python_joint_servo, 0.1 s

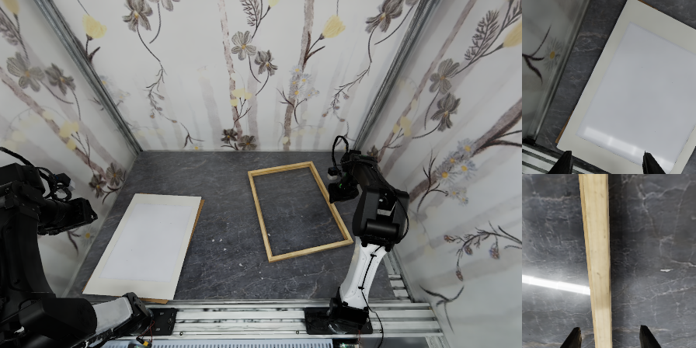R joints -13 123 99 -64 -3 -25, 413 -387 53, 4 5 -100, 20 -98 -4, 39. L joints 35 74 84 -79 6 12, 227 449 248, 35 14 -93, 37 -93 0, 50. Camera -60 -60 803, 64 -1 -77, -1 -100 1
right.servo_j([-0.230, 2.140, 1.728, -1.121, -0.058, -0.429])
right.gripper.move(0.039)
left.servo_j([0.615, 1.290, 1.466, -1.374, 0.108, 0.203])
left.gripper.move(0.050)

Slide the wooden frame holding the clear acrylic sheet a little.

right.servo_j([-0.204, 2.097, 1.679, -1.086, 0.008, -0.406])
right.gripper.move(0.040)
